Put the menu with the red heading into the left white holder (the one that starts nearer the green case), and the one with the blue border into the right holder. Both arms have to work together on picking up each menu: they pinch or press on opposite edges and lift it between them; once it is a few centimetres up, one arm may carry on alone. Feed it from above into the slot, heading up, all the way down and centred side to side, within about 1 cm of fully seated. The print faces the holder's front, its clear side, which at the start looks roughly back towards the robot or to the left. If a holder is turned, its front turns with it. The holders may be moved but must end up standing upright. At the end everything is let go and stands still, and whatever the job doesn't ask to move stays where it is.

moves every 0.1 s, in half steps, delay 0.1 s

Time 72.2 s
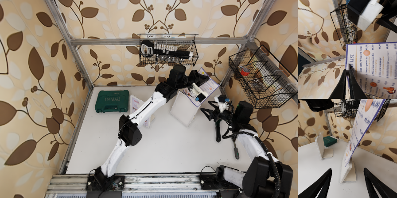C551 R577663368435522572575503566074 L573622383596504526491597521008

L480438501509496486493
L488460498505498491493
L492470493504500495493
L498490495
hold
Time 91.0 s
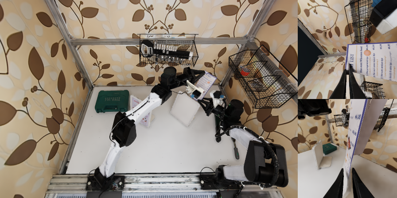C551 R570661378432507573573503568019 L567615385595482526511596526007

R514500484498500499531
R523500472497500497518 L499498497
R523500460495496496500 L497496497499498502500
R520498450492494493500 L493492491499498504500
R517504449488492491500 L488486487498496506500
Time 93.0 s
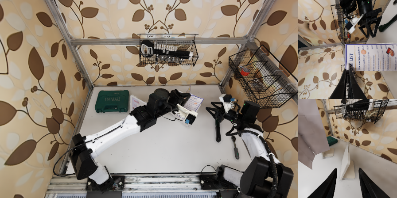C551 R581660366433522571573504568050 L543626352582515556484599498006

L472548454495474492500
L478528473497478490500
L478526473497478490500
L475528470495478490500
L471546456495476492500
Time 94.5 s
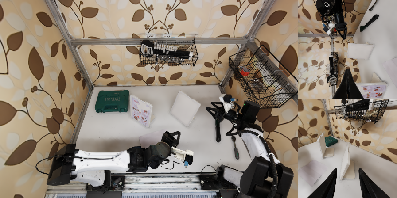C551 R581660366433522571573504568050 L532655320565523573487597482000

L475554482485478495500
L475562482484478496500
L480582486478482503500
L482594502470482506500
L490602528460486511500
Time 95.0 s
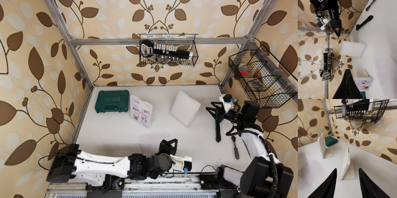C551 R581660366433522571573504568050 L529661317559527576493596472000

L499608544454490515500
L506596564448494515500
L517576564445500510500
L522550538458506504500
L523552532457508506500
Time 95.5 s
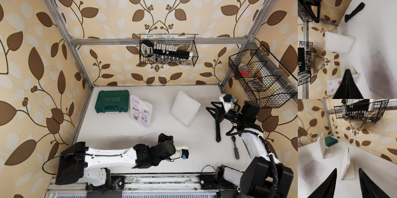C551 R581660366433522571573503568050 L527677331550552569492582444000

L523560536452510508500
L526570550445508512500
L521576559443506511500
L520586544440508512500
L520594533438510512500
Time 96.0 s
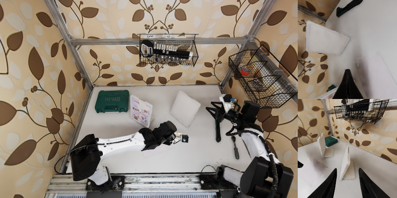C551 R581660366433522571573503568050 L529684342548569554490565425000

L518600528438510512500
L515602524439510510500
L510578508454508509500
L508580503454508509500
L508582503454508509500
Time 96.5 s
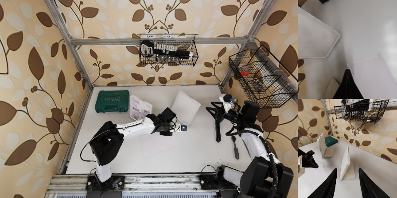C551 R581660366433522571573503568050 L531700351543586527486536408000

L511574504459508506500
L501582504461504507500
L495576496463506508500
L502568494466506507500
L504558495471506504500
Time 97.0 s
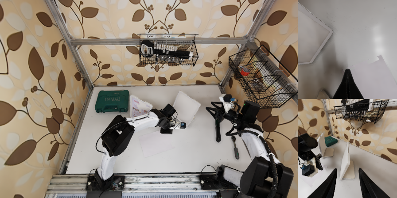C551 R581660366433522571573503568050 L533711354542590509486517402000

L499554491475506506500
L498548489477506504500
L497546490479506505500
L496546492481506506500
L496546492481506506500
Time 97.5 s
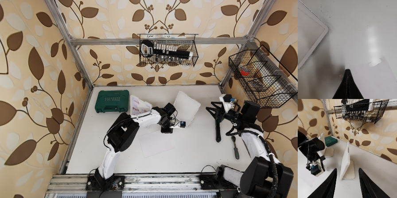C551 R581660366433522571573503568050 L533715355541591501486508401000

L495548490483506505500
L495548490483506505500
L493542489485506505500
L495536490488506504500
L495532490490506505500
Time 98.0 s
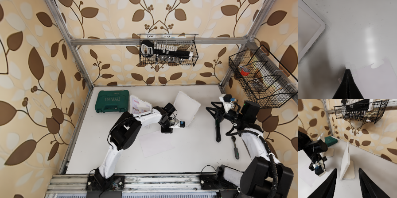C551 R581660366433522571573503568050 L533718355540592497486503401000

L495528490490506503500
L495528490490506503500
L495530490490506503500
L495528492492504504500
L496518492495504502500
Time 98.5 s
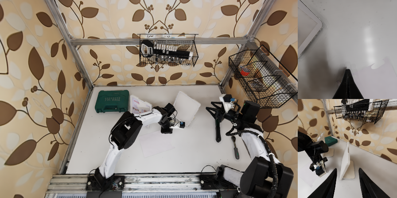C551 R581660366433522571573503568050 L533721354539592493484500401000

L499504496
hold
hold
hold
hold
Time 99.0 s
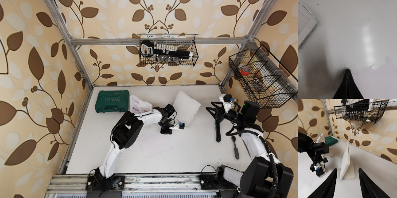C551 R581660366433522571573503568050 L533722354539592492483499401000

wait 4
R495504507491500497500 L500488500500498500490
R491510514481498493500 L500474500
R485518524465496490500 L494454498500492500526
R477540528450496486500 L489438496500486500526
R476560525437496486500 L476440491503470499519
R476570519433496484500 L467440490506456496500
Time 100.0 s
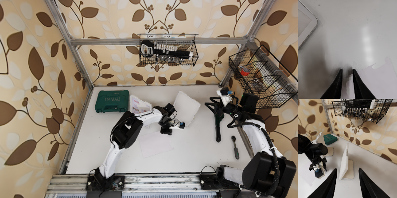C551 R578657372434536566572506569050 L532719353538592491487496401025

R477572515430498483500 L457450489508446496500
R477572511430496483500 L460464494510440497500
R472574507433496484490 L464474500510436495500
R471576504439498486490 L463478502512434496500
R461586503453498489494 L466474500513434494500
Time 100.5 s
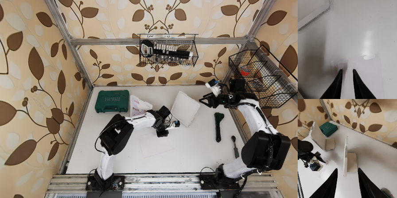C551 R574663380437559550571520567044 L523715349537593502515496401025

R453590506466500494500 L467470503514434492500
R459580508477502498493 L466468505515434493500
R468570512483504500493 L463470503515434493500
R484556509487504502500 L461472503515434495500
R492546504489504502500 L458474499513432494500
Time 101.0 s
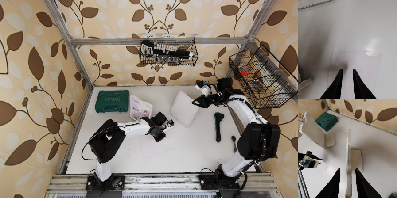C551 R566673382439568541571525566035 L514714345532593519552500414025

R494538498489502502466 L457476501513432494500
R494536494487502502466 L455476501513432494500
R494536494487500500487 L451478499515432495500
R496536494489500500488 L449478499515430495500
R496536494489500500488 L448478498515430495500
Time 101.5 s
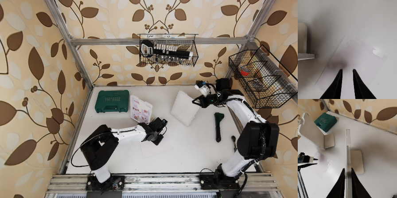C551 R566673383439567541572526565013 L508713342524592530576502435025

R496536494490500498488 L446478497515430495500
R498530493490500498490 L440482495514430497500
R498524493490500498490 L437484492511430498500
R497512490490498498490 L433486491511430500500
R495502490490498498490 L431486490513430500500
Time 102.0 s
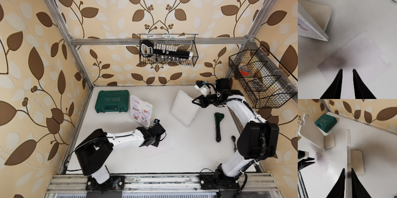C551 R565673383438567542572527564013 L501711339511591540595501470025

R482498479491492497490 L428486487512430502500
R468494465491488497490 L426486486512432502500
R452494451491480497490 L426486486512432502500
R442496438490476498490 L426484486514432503500
R439496429489470500490 L431500485514440503500
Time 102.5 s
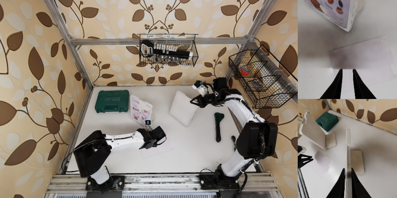C551 R560673382437568538568525569013 L493711336496590542600501507025

R439496422489466500490 L435514487514446503500
R446498425489464500490 L443526492514462503500
R451496429489464502490 L451534495512474507500
R466496441489470502490 L466524500512484507500
R477496451489476502490 L476512506513490505500
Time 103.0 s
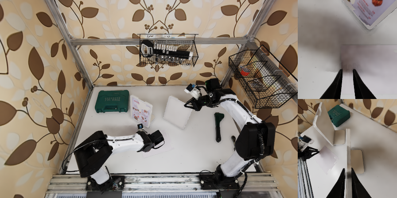C551 R551673374433569525555524580013 L486716333487590541596501528025

R486502463488484504490 L480500508511494504500
R489506471490488505490 L478498507511494506500
R489514472488490504490 L477498504511494506500
R491520473488492504490 L477498504510496508500
R493526478485494505490 L480496503509496505500
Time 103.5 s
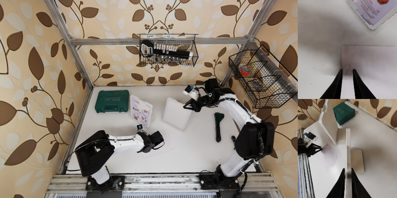C551 R550673373432569523551523583013 L486717334486589543596501529025

R497530484485494505490 L488494504508498503500
R502530490485494505490 L494492504506498502500
R502532494485494505490 L501492503
R505532498486492503490 L504492501
R505532498489492500490 L504494499
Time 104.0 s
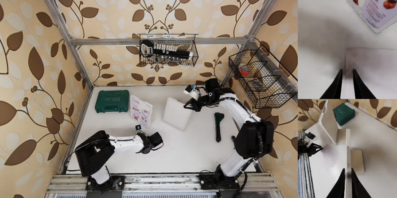C551 R551673374430568522551525583013 L483717334483587545595503531025

R504532499489492500490 L502496501
R506532500492492499490
R504532499492494497490
R503532497494494498490
R502532494495494496540
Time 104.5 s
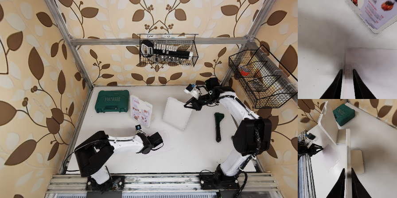C551 R551673375429567520550528582013 L484716334483587546595502531025

R502532494495494496540
R502528494495494496540
R500506494498496499514 L504498501
R498494493499496502508 L504498501
R498492493
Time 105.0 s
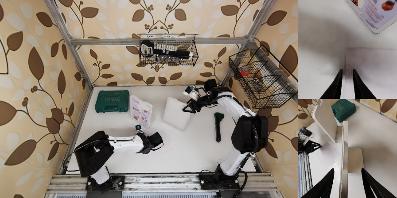C551 R552679375430570517549528583064 L484716334483587546595502531025

R498492493
R499490497
R498490499
R497490501
R499490504
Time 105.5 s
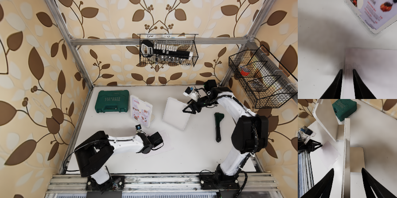C551 R552679374430570515548530583064 L484716334483587546595502531025

R499490504
R499492504
R499496502
hold
hold
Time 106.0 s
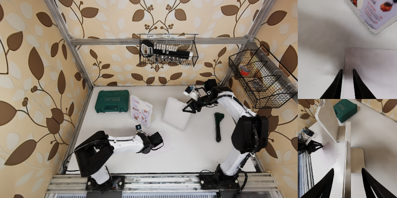C551 R551677374430569516547529583064 L484716334483587546595502531025

hold
R513490498 L502502494502500501500
R524478494 L503502491
R543458488 L504504484506500502500
R558446481 L502504482508500503500
R560444475 L500504483511498504500
R544468448492500493462 L494506481512496507500
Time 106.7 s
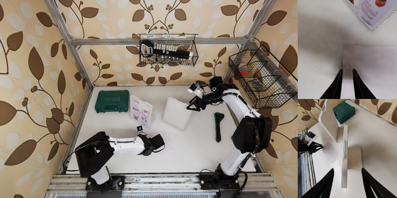C551 R560670375430569518549528582064 L487716332486587547596500529025

R527492425485500488462 L489508479514496507500
R508522409481502482480 L485512477514496509500
R498544406480506478500 L480514480513496511500
R492562412481508476500 L480512484513494511500
R493554438487508478500 L478514490510494512500
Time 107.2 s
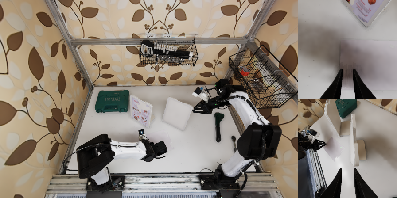C551 R561672360434574512551533579027 L489715328486584553596497529025

R500556449489512477500 L476514491509496512500
R503558452492514476500 L475512493509496512500
R503568439490514475500 L477512492509496512500
R506554453493512478500 L477512492506498513500
R511554457497514478500 L474514495506498513500
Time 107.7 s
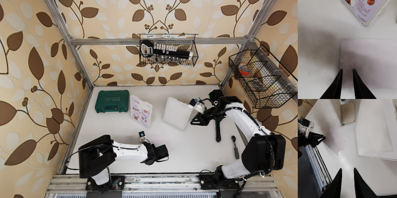C551 R558682348443582507558534574027 L490716326485582555595497530025

R512560455497516478500 L475512497504498512500
R513570441496516475500 L477512498505498510500
R512556455497514478500 L477512498504498512500
R506562472499520474500 L477512498504500512500
R499572480501526468500 L479510499503500510500
